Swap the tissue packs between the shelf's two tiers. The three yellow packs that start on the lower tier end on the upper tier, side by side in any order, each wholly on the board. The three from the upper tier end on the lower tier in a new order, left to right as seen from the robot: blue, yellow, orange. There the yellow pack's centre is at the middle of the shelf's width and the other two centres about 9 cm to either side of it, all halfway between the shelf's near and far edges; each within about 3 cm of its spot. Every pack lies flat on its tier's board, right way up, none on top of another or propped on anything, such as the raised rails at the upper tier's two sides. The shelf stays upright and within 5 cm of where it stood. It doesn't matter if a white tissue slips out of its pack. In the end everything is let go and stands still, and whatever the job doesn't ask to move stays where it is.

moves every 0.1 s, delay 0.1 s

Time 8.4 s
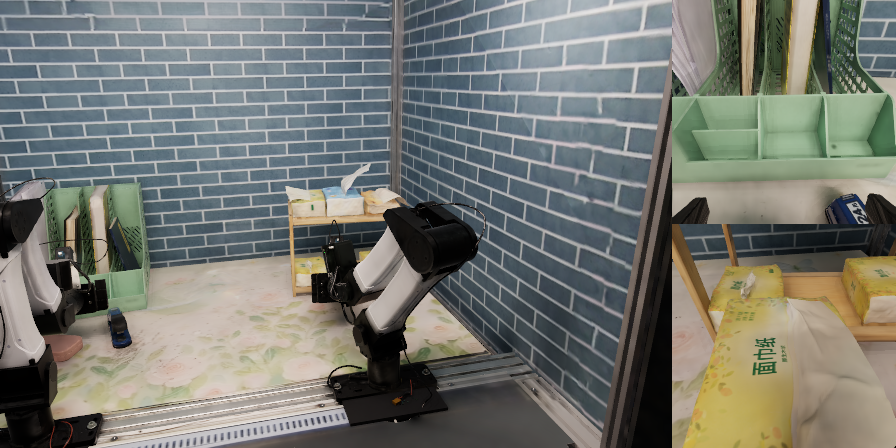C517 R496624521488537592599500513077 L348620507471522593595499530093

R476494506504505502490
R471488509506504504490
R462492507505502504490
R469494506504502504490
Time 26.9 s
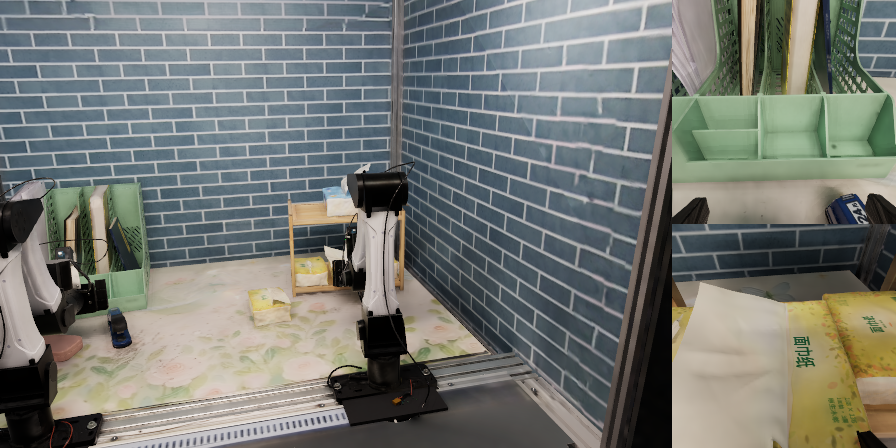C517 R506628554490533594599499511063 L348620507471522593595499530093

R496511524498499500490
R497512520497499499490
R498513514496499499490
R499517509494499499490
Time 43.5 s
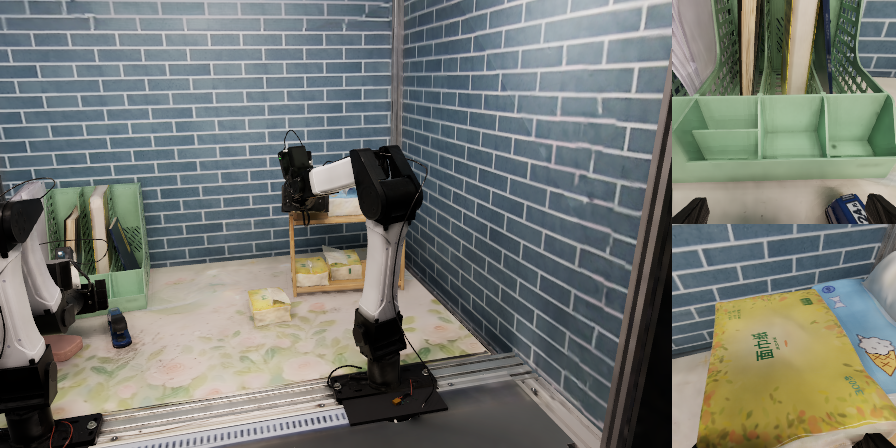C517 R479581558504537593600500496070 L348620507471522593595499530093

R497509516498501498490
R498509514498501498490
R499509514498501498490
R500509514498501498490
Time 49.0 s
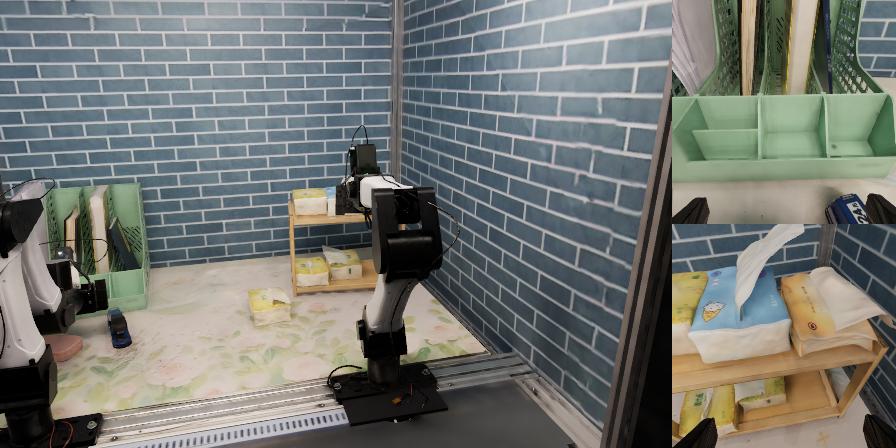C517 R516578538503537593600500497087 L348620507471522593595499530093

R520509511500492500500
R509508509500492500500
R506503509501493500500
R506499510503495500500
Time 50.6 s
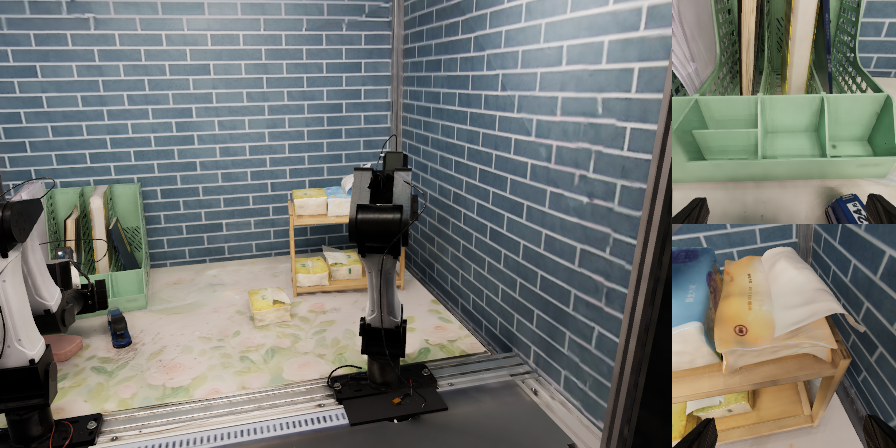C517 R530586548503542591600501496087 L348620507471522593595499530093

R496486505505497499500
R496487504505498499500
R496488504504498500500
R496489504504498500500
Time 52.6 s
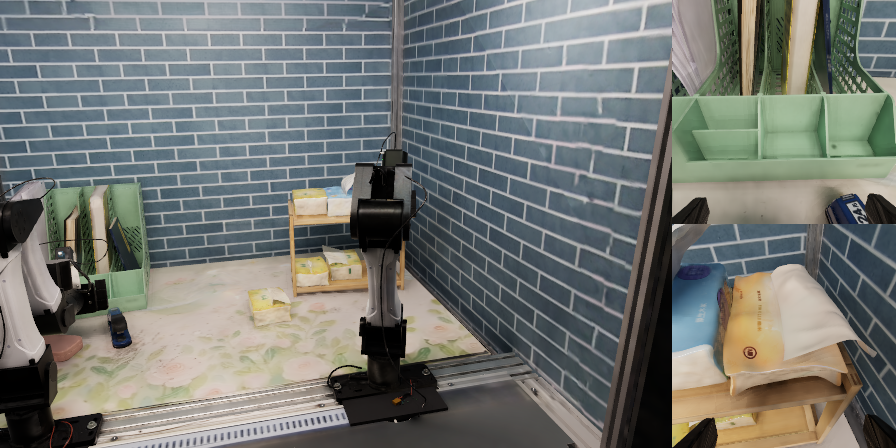C517 R529584553499540592600501501087 L348620507471522593595499530093

R499496532503498499500
R503495531503501499500
R502496524503502500500
R502497519
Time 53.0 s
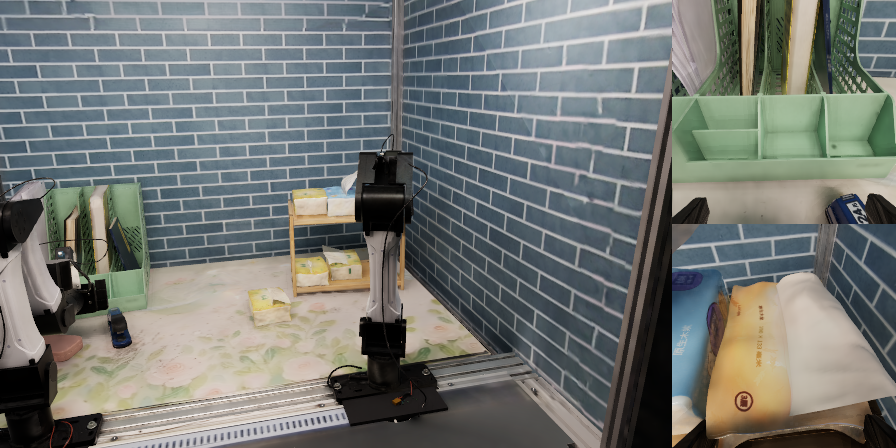C517 R528586563496540592600500504087 L348620507471522593595499530093

R501496510
R501493505502502500500
R502492502502502500460
R503492502501502500460
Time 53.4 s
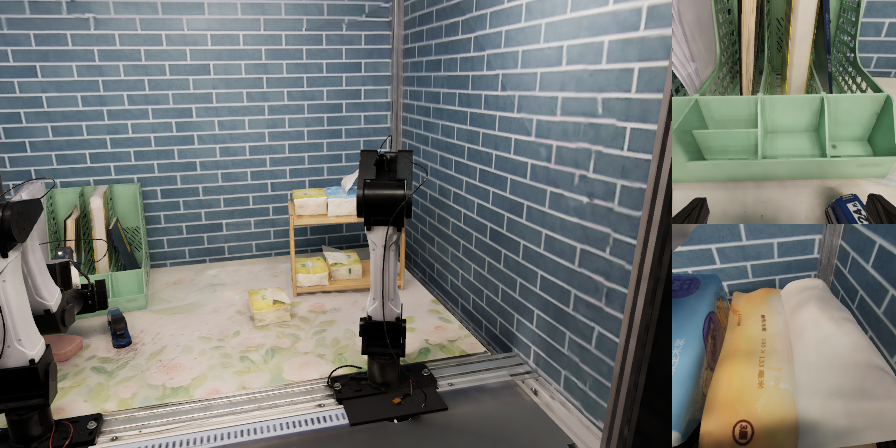C517 R528587566495539592600500505079 L348620507471522593595499530093

R503494502501502500476
R503494501501502500478
R503495501501502500478
R503496501500502500478
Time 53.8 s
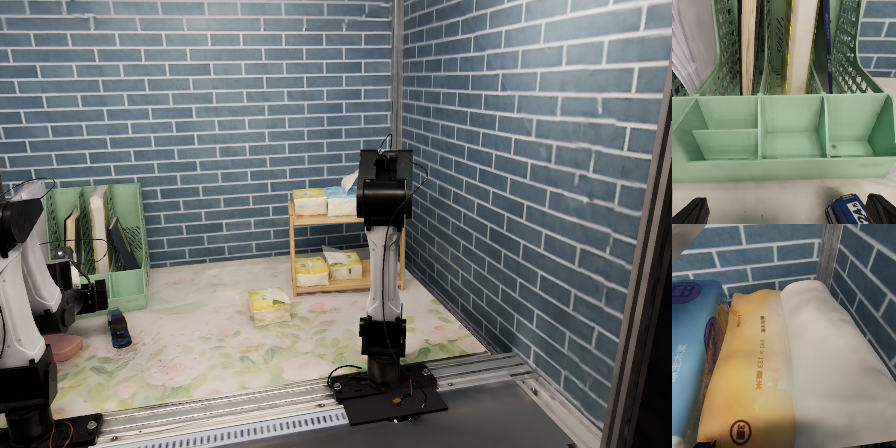C517 R528586566496539592600500505069 L348620507471522593595499530093

R502497501
hold
R500492495501501501490
R499482491
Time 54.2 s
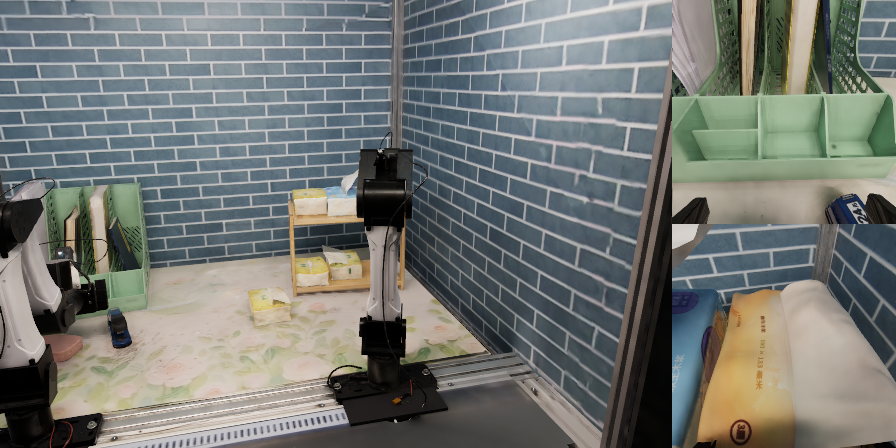C517 R528585566497538593600499504069 L348620507471522593595499530093

R499481493
R499479496
R499484496503499500490
R499490496
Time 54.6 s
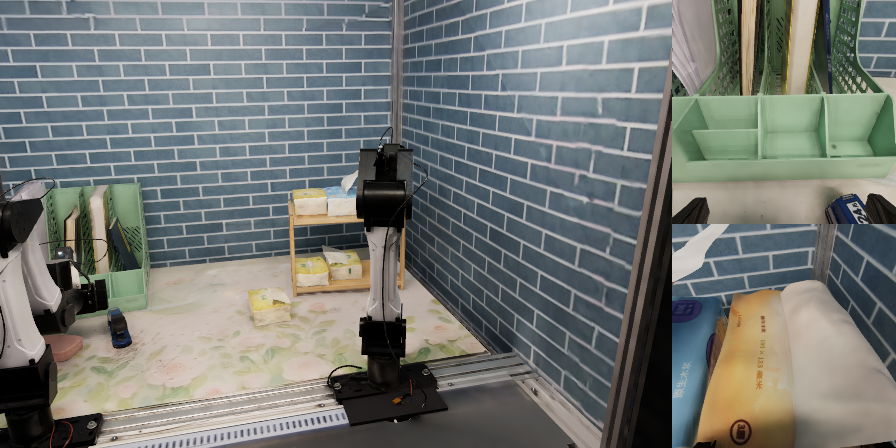C517 R529582566497538592600500503069 L348620507471522593595499530093

R499493495
R500493496
R500492496
R500492496
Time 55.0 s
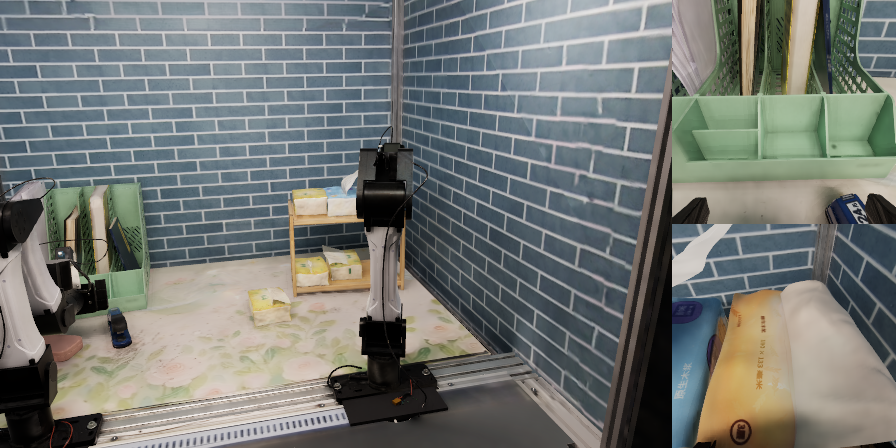C517 R529582566497539592600500503069 L348620507471522593595499530093

R500492496
R500493497
R499497498
hold
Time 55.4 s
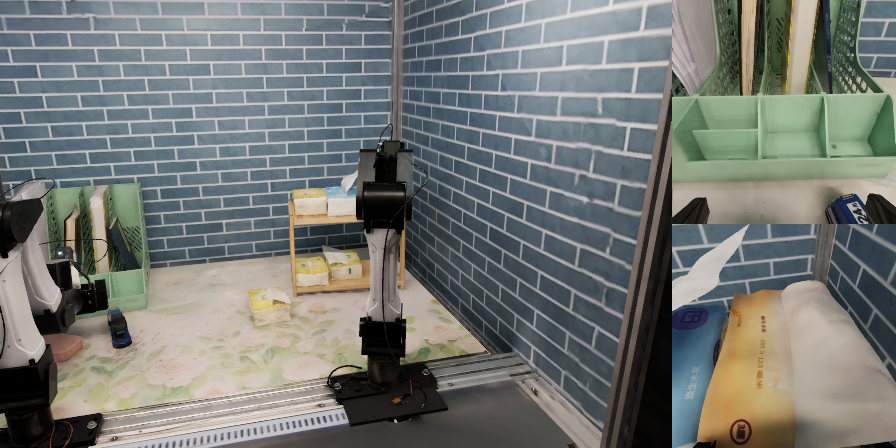C517 R528580565497537593600500503069 L348620507471522593595499530093

R499502500
R499502500
R499502500
R499502500
R500502500
R500502500
R500502500
R500502500
R500502500
R501505490
R502508480499498500490
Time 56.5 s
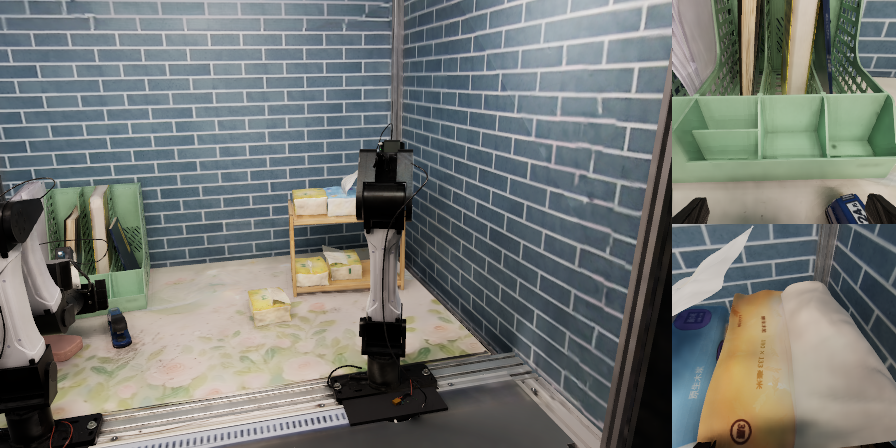C517 R528579565497537593600500504069 L348620507471522593595499530093

R502508467
R504505460
R503505457498498500490
R502508456496497500490
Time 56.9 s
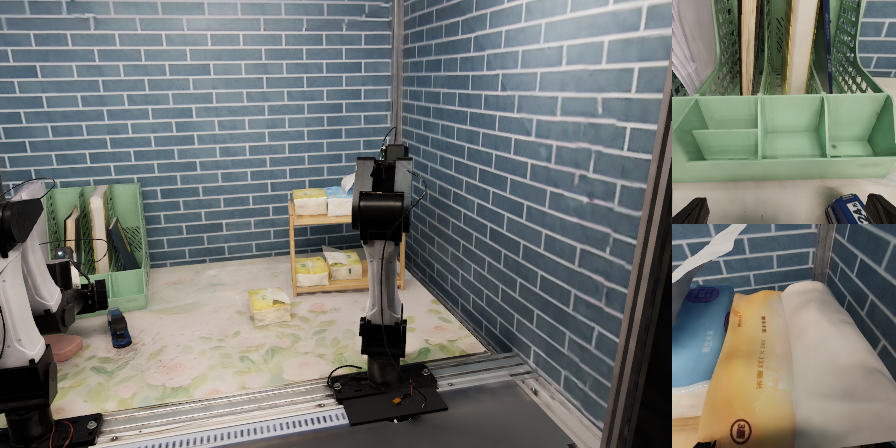C517 R529580555496536593600500505069 L348620507471522593595499530093

R501512461495497500490
R501515460494497500490
R500516458494497501490
R501515454494497501490
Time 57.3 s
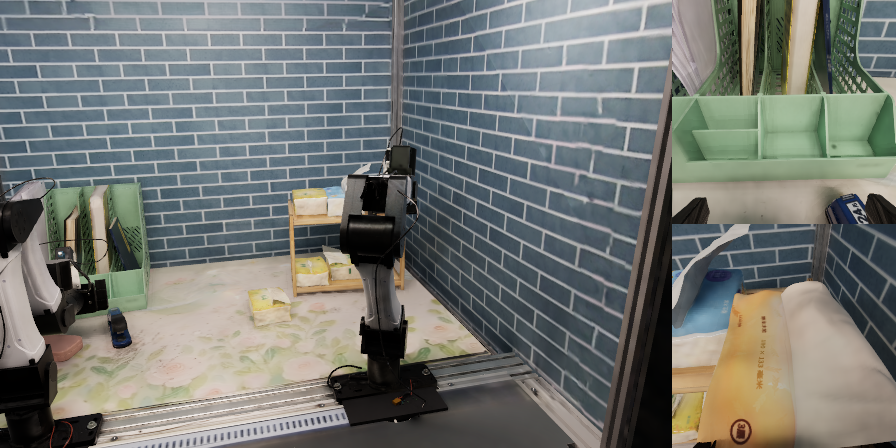C517 R530579542495536593600500506069 L348620507471522593595499530093

R500513467495497501490
R499516468496497501490
R499521466496497501490
R501523465496498501490
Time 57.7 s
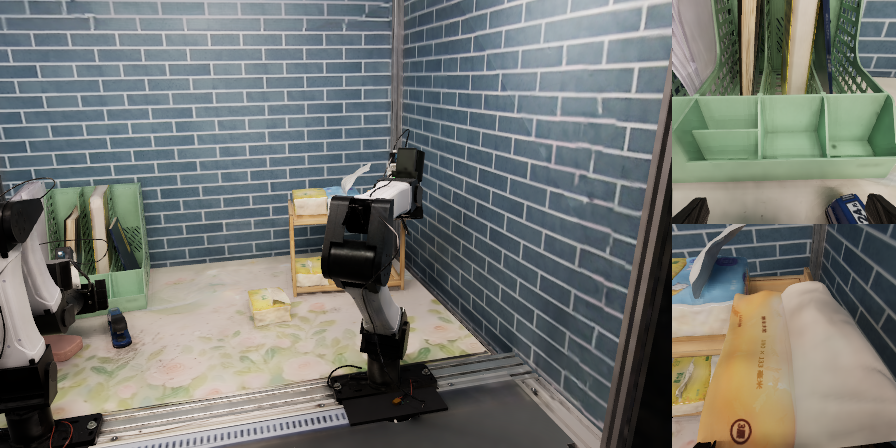C517 R531579532494536593600500506069 L348620507471522593595499530093

R500527467498499500490
R499534471500499500490
R497548479499500500490
R497551488499501500490
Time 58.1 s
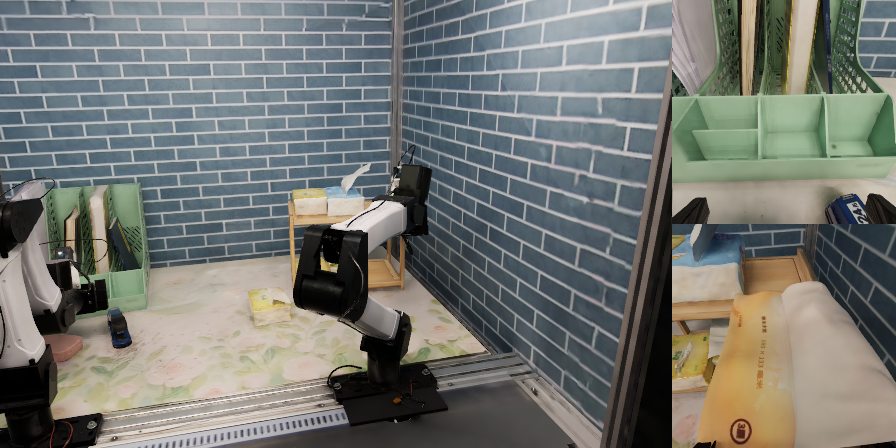C517 R533587519497535594600499504069 L348620507471522593595499530093

R496543496500501499490
R497539501
R497536502503501498490
R499534502504502498490
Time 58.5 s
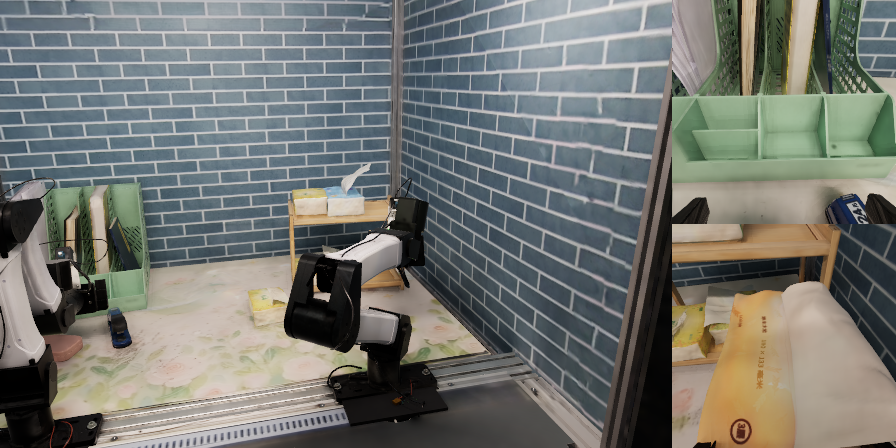C517 R530602515496537593600499504069 L348620507471522593595499530093

R498535504504502499490
R498531505504502499490
R499521506504502499490
R501513510504502499490
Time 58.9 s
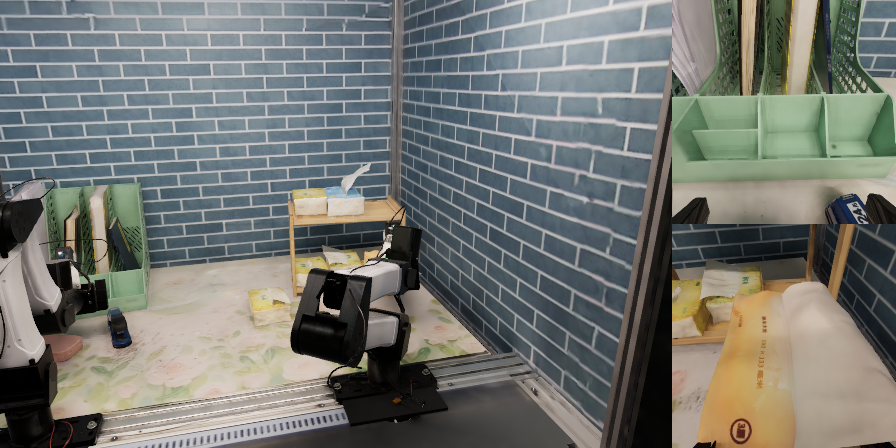C517 R528616515495537593600500506069 L348620507471522593595499530093

R502508513505503498490
R502506512504503499490
R503502513503503499490
R505493515504503499490
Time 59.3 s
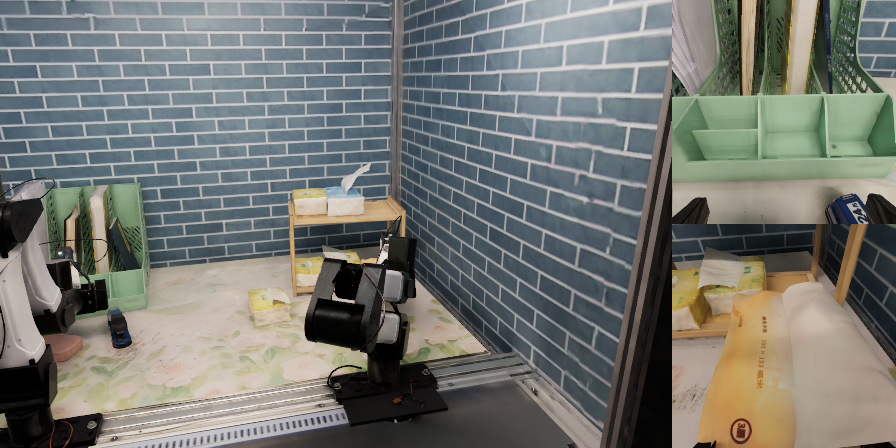C517 R526621517494537593600499507069 L348620507471522593595499530093

R504492516504502499490
R504490515504502499490
R503489513505502499490
R502490512504502499490
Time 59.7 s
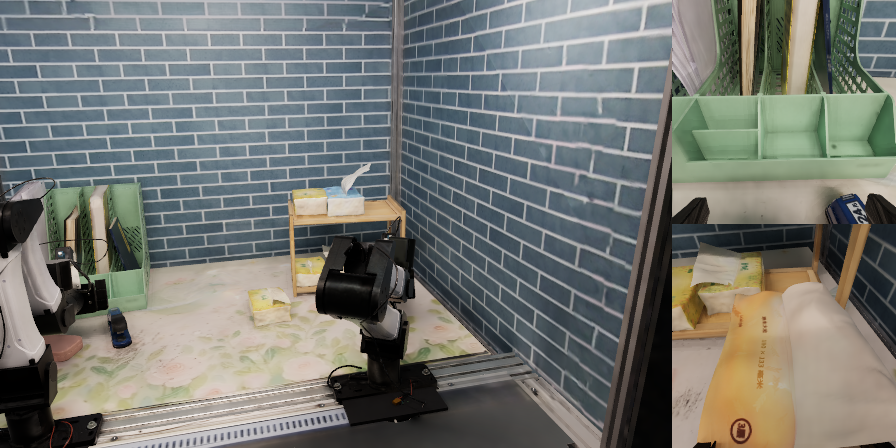C517 R526623520494538592600500506069 L348620507471522593595499530093

R501492511502501499490
R501494510
R503492508
R503491507503502499490
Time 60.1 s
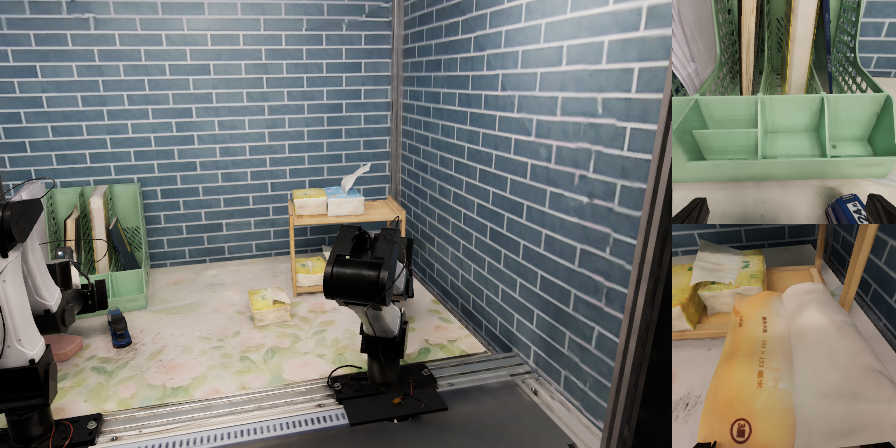C517 R526624522493540592600500507069 L348620507471522593595499530093

R504490506503502499490
R503490506503502500490
R503490506503502500490
R503491505503502500490
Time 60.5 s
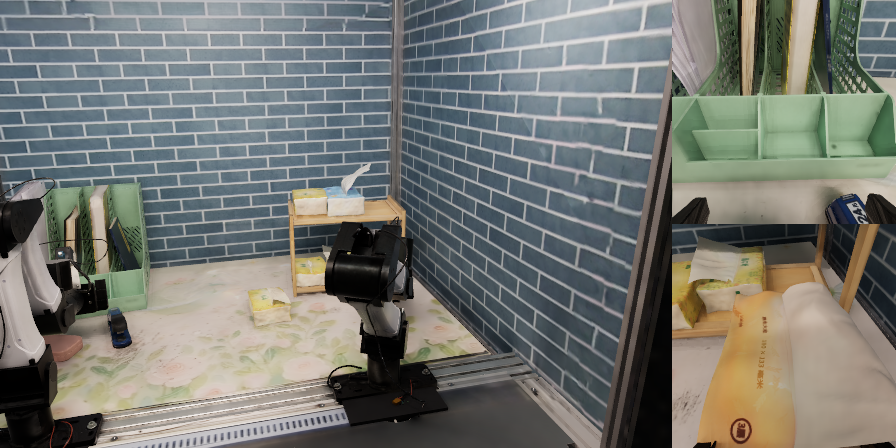C517 R526624522494540591600500507069 L348620507471522593595499530093

R503492505
R502495503
R501498501
hold
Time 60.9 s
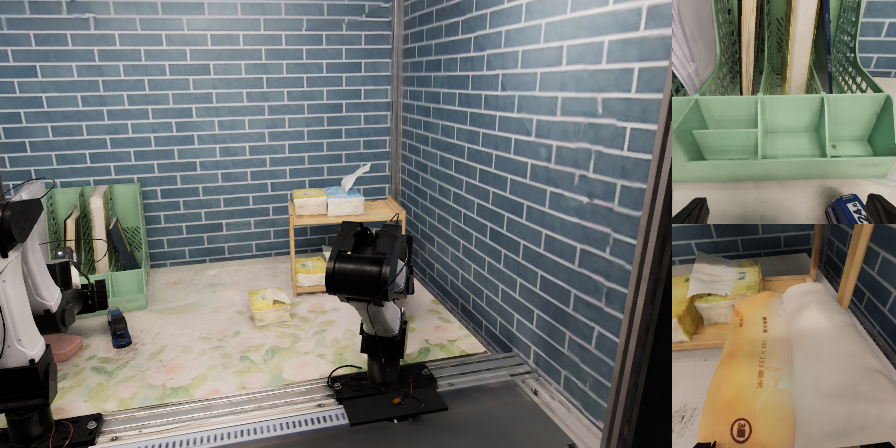C517 R527621524495537593600500505069 L348620507471522593595499530093

hold
R500502500
hold
hold
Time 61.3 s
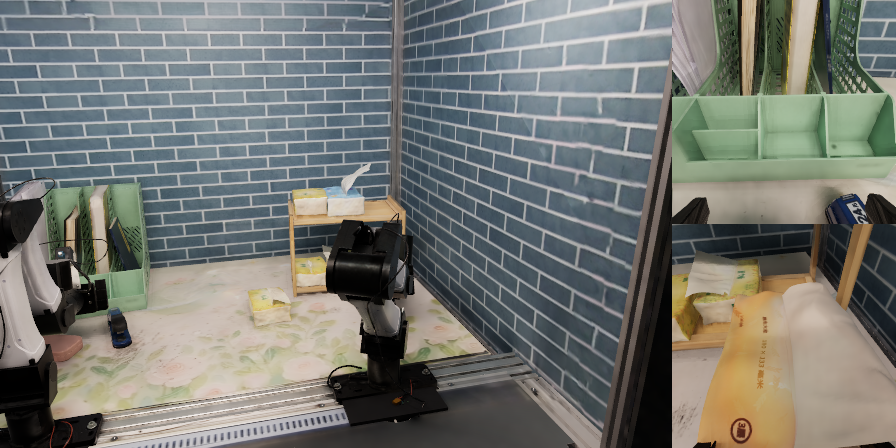C517 R527622524495537593600500505069 L348620507471522593595499530093

hold
hold
hold
R501496507502500499490
R502492514504501499490
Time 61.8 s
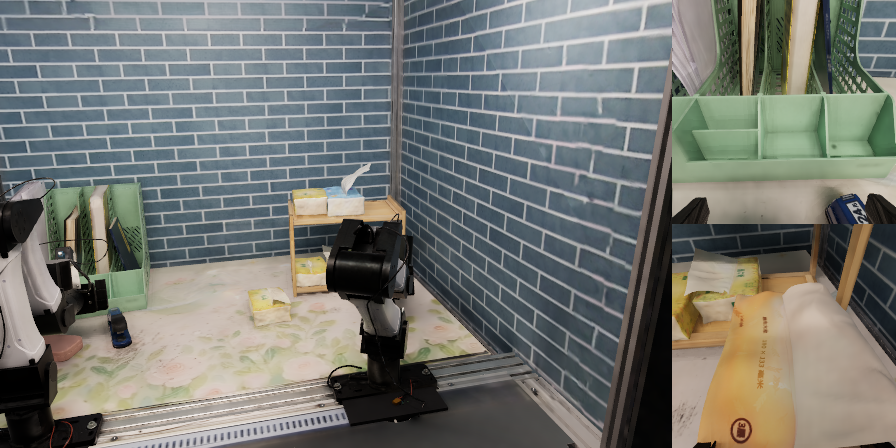C517 R527622524495538593600500505069 L348620507471522593595499530093

R501491520505501499490
R501493522505501499490
R502492522505501499490
R503490522506501499490
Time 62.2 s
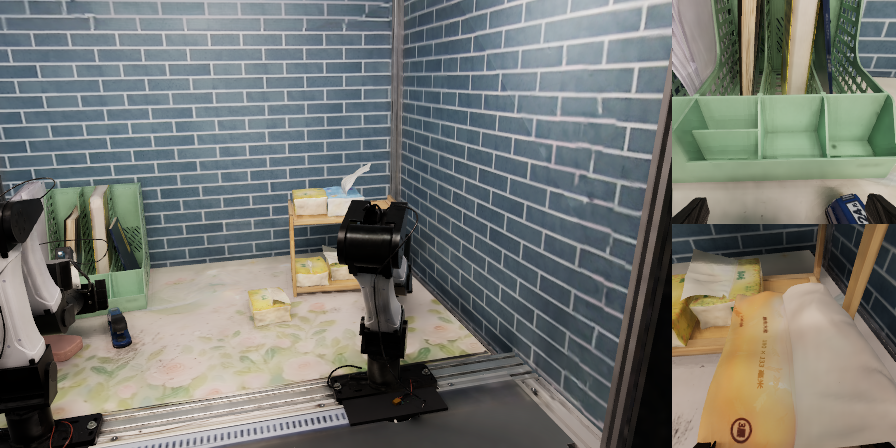C517 R526623529494538592600501506069 L348620507471522593595499530093

R504489524506502499490
R504493524505502499490
R504495524504502499490
R505496525504502499490
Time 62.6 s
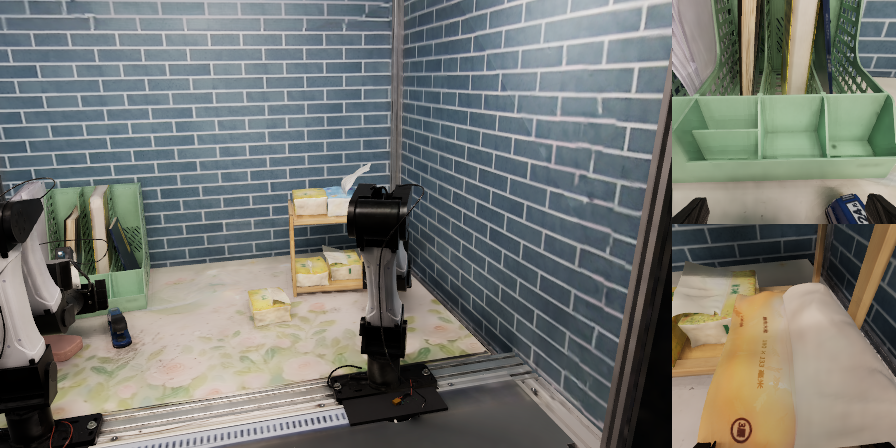C517 R527623536495536593600500505069 L348620507471522593595499530093

R504496527505502499490
R503497528505502500490
R501501529505501500490
R500503530505501500490
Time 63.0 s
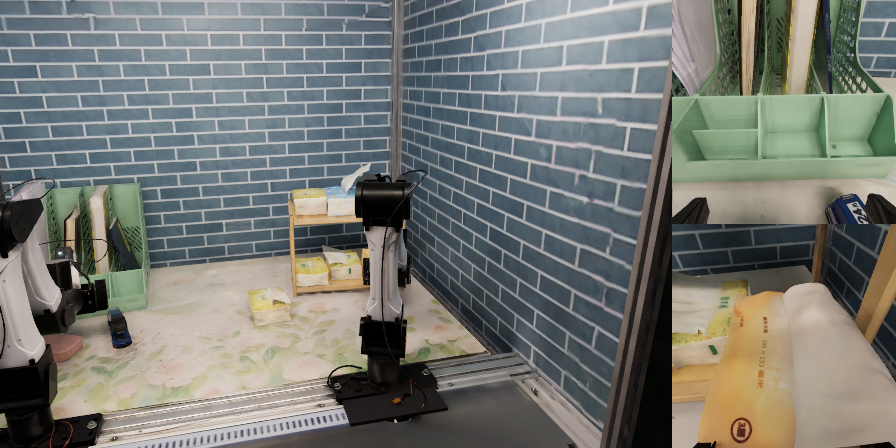C517 R527624544496535594600500505069 L348620507471522593595499530093

R499509532504501500490
R498512533503500500490
R499507522
R499507519
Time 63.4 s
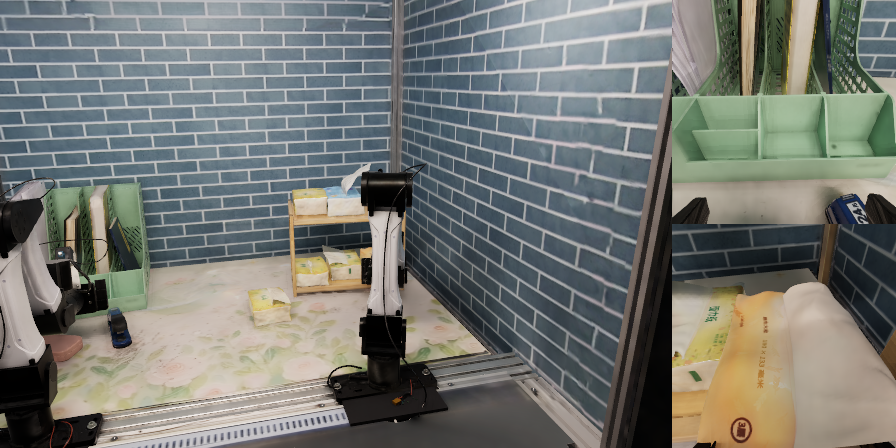C517 R526628555495534594600500506069 L348620507471522593595499530093

R500508517501502500490
R500511517
R501513514498502500490
R501512510497501500490
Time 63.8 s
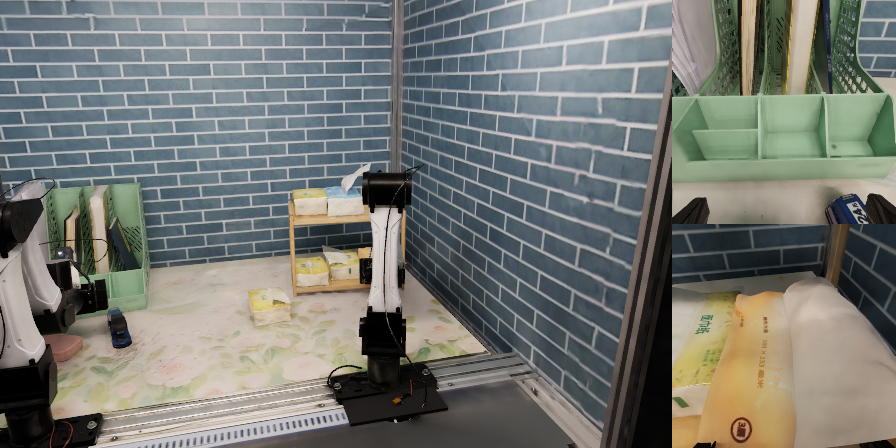C517 R526630561495532594600500506069 L348620507471522593595499530093

R500513508497501500490
R500514506496501500490
R500516504495501500490
R500515501495501500490
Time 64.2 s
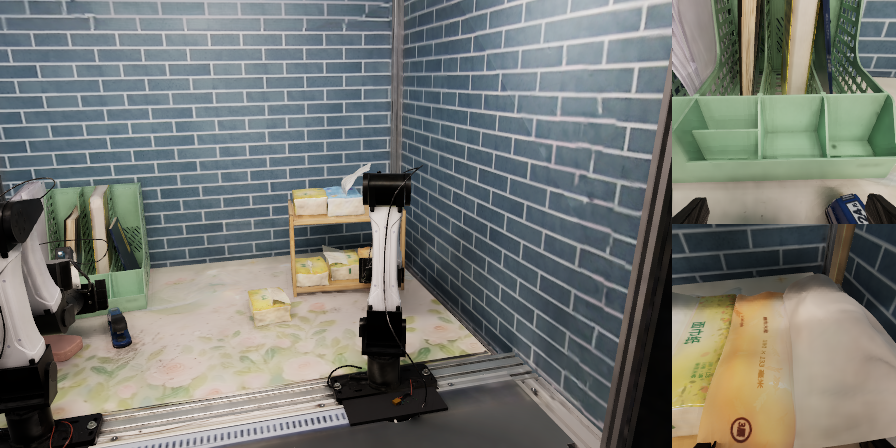C517 R525631565495532595600500506069 L348620507471522593595499530093

R499514502495501500490
R498515502493500500490
R498515502493500500490
R499515499493500500490
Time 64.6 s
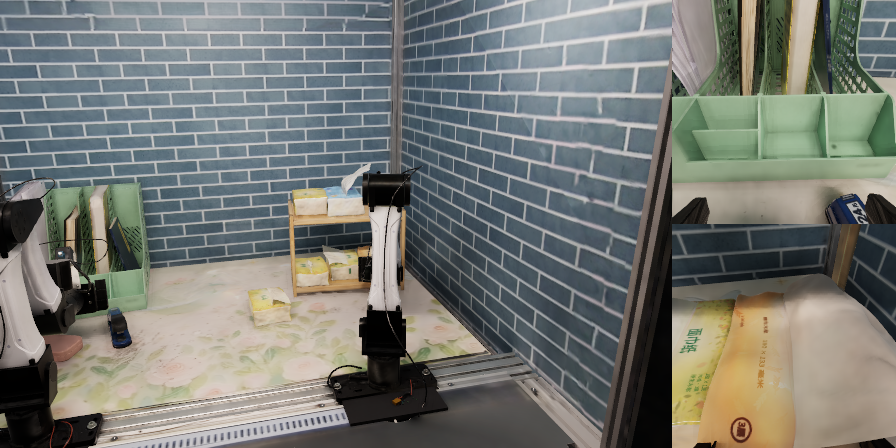C517 R525631567495532595600499506069 L348620507471522593595499530093

R499517496493500500490
R500518495494500500490
R500516495494500500490
R500515495495500500490
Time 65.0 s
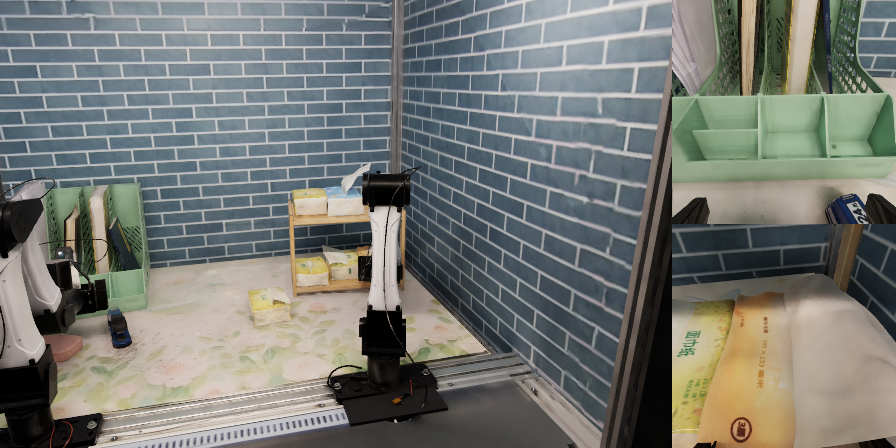C517 R525632568495534594600500506069 L348620507471522593595499530093

R500512496496500500490
R500508497497500500490
R500506497
R500503498
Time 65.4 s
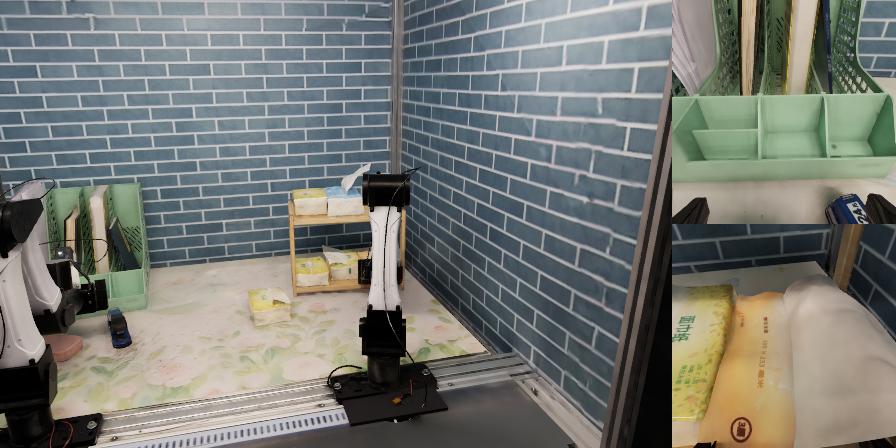C517 R525634567495537593600500506069 L348620507471522593595499530093

R500501498
hold
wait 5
R500501499500500500518
R500501499500500500518
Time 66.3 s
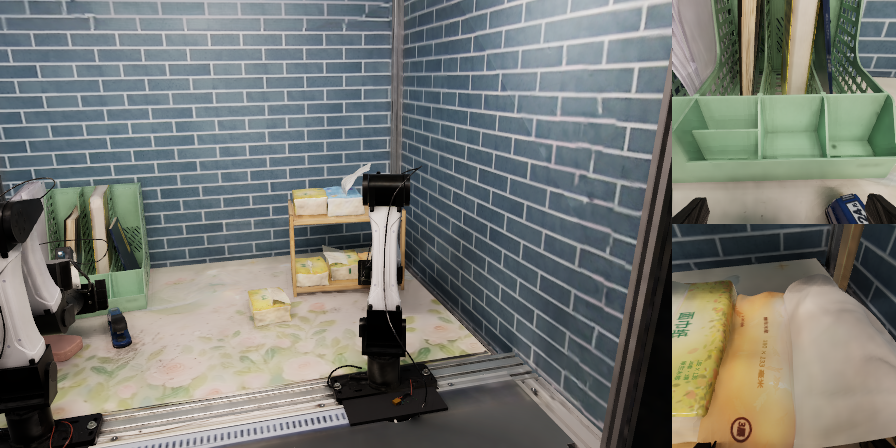C517 R525635567495537593600500506069 L348620507471522593595499530093

R500500500500500500514
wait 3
R504492500502500499500
R507486498504500499500
R507486491504500499500
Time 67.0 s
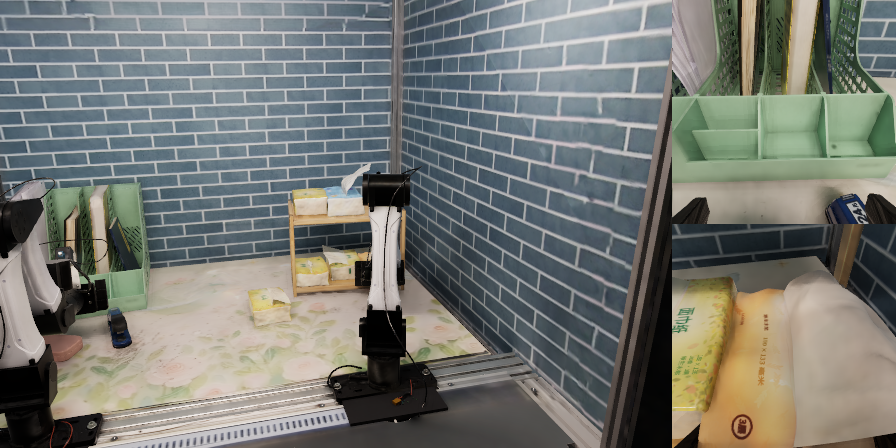C517 R525635566494538592600500506085 L348620507471522593595499530093

R505485485504500499500
R502486479504499500500
R498488477503498500500
R499487470501497500500
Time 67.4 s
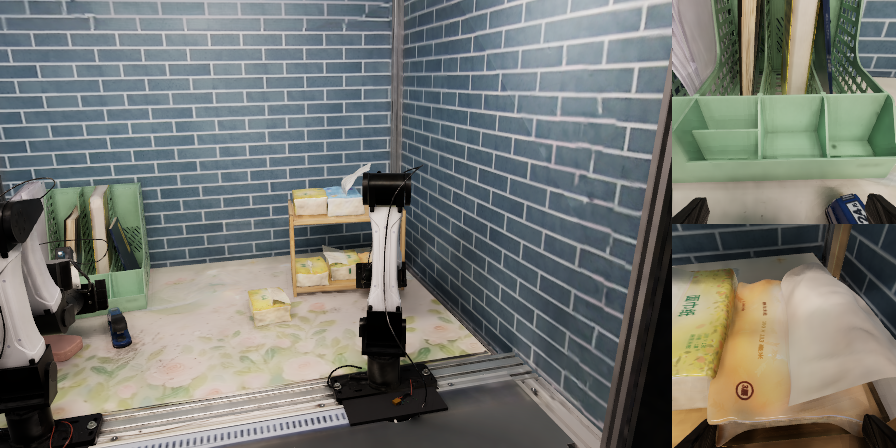C517 R525635560495538592600500505085 L348620507471522593595499530093

R501485464500497500500
R501479461
R499481459
R496490472
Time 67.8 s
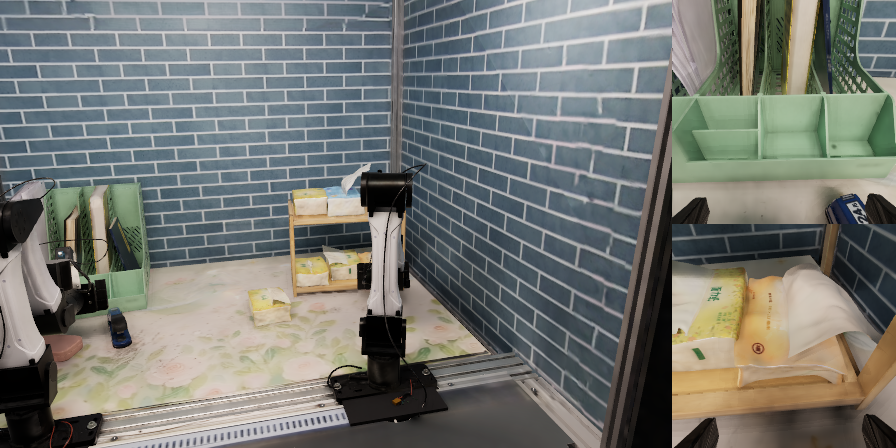C517 R526630551495537593600499505085 L348620507471522593595499530093

R487496479498498501500
R479500482498498502500
R467500483498497502500
R461498487500495502500
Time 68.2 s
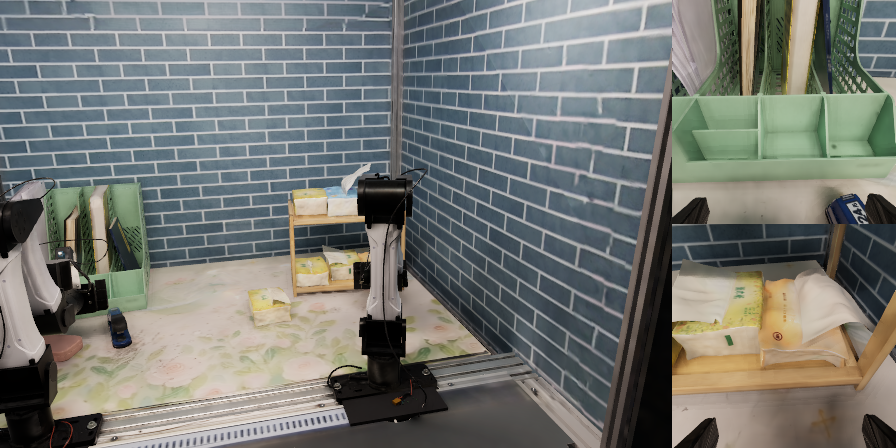C517 R521626542492536593600499509085 L348620507471522593595499530093

R463499492501496501500
R466507492498497501500
R467510493498497501500
R466511494497496501500
